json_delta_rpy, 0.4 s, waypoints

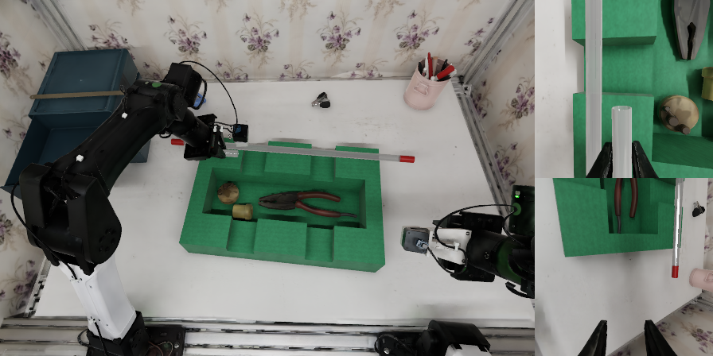R 183 -277 204, 51 20 -84, 86 -12 49, 32. L 415 142 114, 12 -38 -92, -98 7 -16, 15. Camera 5 -5 748, 47 5 -88, 2 -100 -4

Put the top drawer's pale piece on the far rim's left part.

{"right": {"position": {"x": 0.0, "y": 0.1, "z": 0.0}, "rotation": {"roll": 0.0, "pitch": 0.2, "yaw": 0.0}}, "left": {"position": {"x": 1.5, "y": -3.1, "z": -9.9}, "rotation": {"roll": 0.0, "pitch": -0.1, "yaw": 0.3}, "grip": 0.09}}
